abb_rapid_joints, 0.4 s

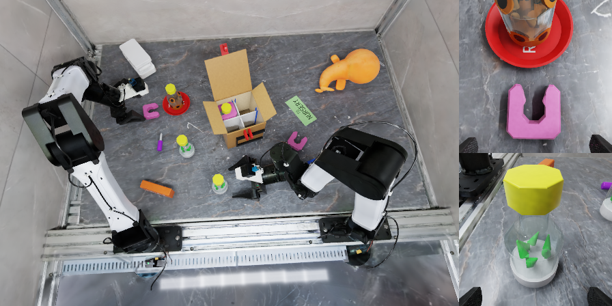R joints 48 115 23 64 -44 -20, 157 40 32, -8 94 -34, 100 9 0, 88. L joints 19 132 103 -66 34 99, 433 353 49, 11 -55 -83, -98 -20 0, 88. Camera -21 53 804, 34 0 -94, -5 -100 -2
T_ROB_R: MoveAbsJ [48.0,114.8,23.1,64.0,-43.7,-19.9], vmax, fine, tool0;
T_ROB_R: g_MoveTo 87.5;
T_ROB_L: MoveAbsJ [18.6,131.8,102.7,-66.0,33.6,98.5], vmax, fine, tool0;
T_ROB_L: g_MoveTo 88.0;

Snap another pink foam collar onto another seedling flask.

T_ROB_R: MoveAbsJ [48.0,114.9,23.1,64.0,-43.7,-19.9], vmax, fine, tool0;
T_ROB_R: g_MoveTo 88.0;
T_ROB_L: MoveAbsJ [18.7,131.6,103.2,-66.5,34.5,98.4], vmax, fine, tool0;
T_ROB_L: g_MoveTo 88.5;
